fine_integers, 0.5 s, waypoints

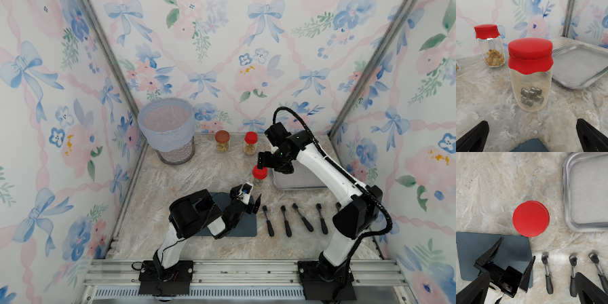R 345 -102 221, 25 15 -96, -5 -98 -17, 90. L 311 -33 75, 84 -50 -22, -52 -86 -1, 94. Camera -117 74 901, 63 0 -78, 0 -100 1
34495,-10242,22057,-29515,1114,-3744,9041,31137,-3282,7475,21375,-6033,17195,9380

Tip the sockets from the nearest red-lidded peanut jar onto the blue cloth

34499,-10291,21901,-29533,1105,-3727,8954,39068,-8154,6183,19756,-5587,18581,9380
